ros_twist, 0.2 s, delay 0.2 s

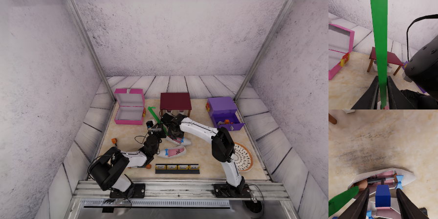R 329 3 92, 29 -8 -95, -24 -97 1, 56. L 348 114 197, 98 -21 0, -19 -90 40, 13. Camera -139 71 902, 65 2 -76, 0 -100 -2

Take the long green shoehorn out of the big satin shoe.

right_twist: {linear: {x: -0.037, y: 0.006, z: 0.131}, angular: {x: 0.01, y: 0.00, z: 0.00}}
right_gripper: {position: 0.056}
left_twist: {linear: {x: 0.000, y: -0.005, z: 0.010}, angular: {x: -0.01, y: -0.03, z: 0.01}}
left_gripper: {position: 0.000}
